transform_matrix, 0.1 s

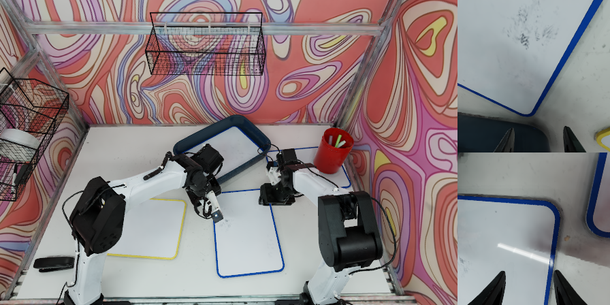R 331 -211 48, 17 31 -93, 15 -94 -29, 51. L 341 -8 58, 18 -19 -97, -42 87 -25, 48. Camera -120 -74 868, 63 0 -77, -1 -100 0
right matrix: 0.973 0.155 0.170 0.331 0.095 -0.945 0.314 -0.211 0.210 -0.289 -0.934 0.048; gripper: 0.051
left matrix: -0.889 -0.422 0.178 0.341 -0.452 0.871 -0.192 -0.008 -0.074 -0.251 -0.965 0.058; gripper: 0.048

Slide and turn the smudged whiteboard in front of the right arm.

right matrix: 0.970 0.100 0.222 0.341 0.040 -0.965 0.257 -0.227 0.240 -0.241 -0.940 0.043
left matrix: -0.914 -0.395 0.086 0.326 -0.405 0.891 -0.206 -0.009 0.005 -0.223 -0.975 0.042; gripper: 0.047
